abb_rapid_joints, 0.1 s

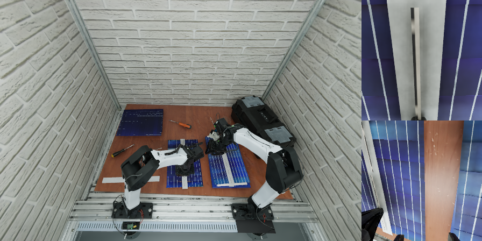R joints 25 96 71 -56 -23 24, 276 -108 107, -3 41 -91, 3 -91 -41, 39. L joints -55 108 68 -51 0 -57, 183 40 19, -1 1 -100, 4 -100 -1, 3. Camera -122 63 878, 64 0 -77, 1 -100 0
T_ROB_R: MoveAbsJ [25.1,95.9,71.2,-56.3,-22.6,23.7], vmax, fine, tool0;
T_ROB_R: g_MoveTo 39.5;
T_ROB_L: MoveAbsJ [-54.7,107.7,67.5,-51.0,0.0,-57.4], vmax, fine, tool0;
T_ROB_L: g_MoveTo 2.7;

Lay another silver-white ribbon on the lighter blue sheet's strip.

T_ROB_R: g_MoveTo 40.4;
T_ROB_L: MoveAbsJ [-54.7,107.7,67.5,-50.9,0.0,-57.5], vmax, fine, tool0;
T_ROB_L: g_MoveTo 15.2;
